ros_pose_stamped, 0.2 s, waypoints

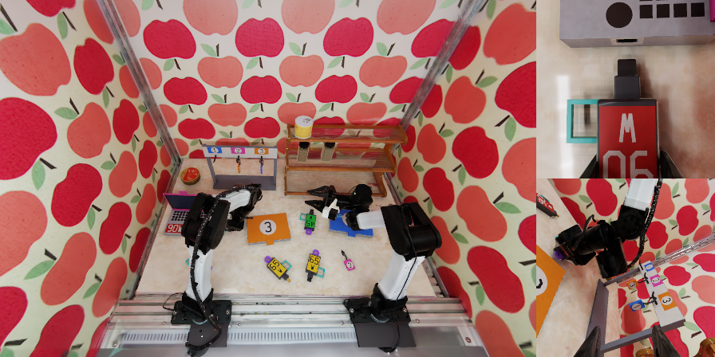R 350 -84 198, 14 99 4, 42 -10 90, 43. L 330 241 19, 2 47 -88, 100 -6 -1, 44. Camera -131 77 889, 64 0 -77, -1 -100 0
right_pose: {position: {x: 0.3500, y: -0.0843, z: 0.1981}, orientation: {x: -0.199, y: -0.662, z: -0.714, w: 0.112}}
right_gripper: {position: 0.0427}
left_pose: {position: {x: 0.3296, y: 0.2407, z: 0.0189}, orientation: {x: -0.707, y: -0.664, z: -0.172, w: 0.168}}
left_gripper: {position: 0.0442}

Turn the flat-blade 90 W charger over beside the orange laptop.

right_gripper: {position: 0.0433}
left_pose: {position: {x: 0.3171, y: 0.2367, z: 0.0571}, orientation: {x: -0.727, y: -0.643, z: -0.183, w: 0.159}}
left_gripper: {position: 0.0000}
